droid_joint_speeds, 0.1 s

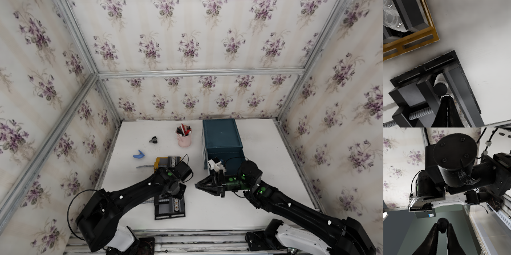R joints 40 61 33 21 -49 91, 152 -1 275, 0 100 -6, -9 -6 -99, 10. L joints -46 87 56 -50 -6 -23, 210 109 70, 19 -3 -98, -38 -93 -4, 0. Camera -114 34 904, 66 -2 -75, -5 -100 -2

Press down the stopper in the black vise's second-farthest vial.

[0.02, -0.03, -0.03, 0.01, 0.06, -0.01, 1.00, 0.00, 0.00, 0.00, 0.00, 0.00, 0.00, 1.00]
